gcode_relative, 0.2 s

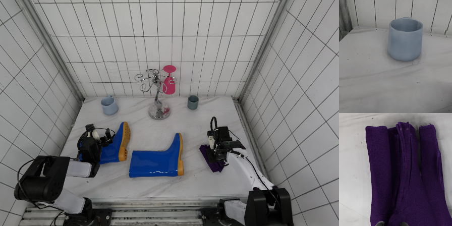R 256 -277 85, 32 7 -94, 21 -98 0, 11. L 386 322 116, 95 19 -23, 20 -98 4, 93. Camera -122 -60 882, 64 0 -77, -1 -100 0

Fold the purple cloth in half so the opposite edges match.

T1 G91 G1 X-1.4 Y7.0 Z-3.0 A-6.5 B-1.2 C0.0 S0.0
